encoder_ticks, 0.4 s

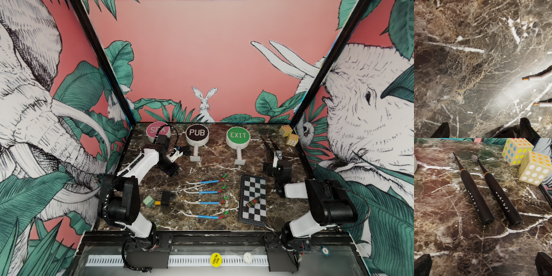R joints 2 90 22 40 13 -4, 376 -336 70, 85 -22 -47, -16 -97 18, 97. L joints -7 92 64 -51 7 27, 315 240 96, 17 -15 -97, -59 -81 2, 64. Camera -118 60 892, 64 -1 -77, 0 -100 1
2066,3074,2293,2500,2199,2003,97,1973,3093,2779,1467,2125,2356,64

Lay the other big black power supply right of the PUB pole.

2066,3074,2293,2500,2199,2003,97,1931,2961,2669,1385,2049,2082,64
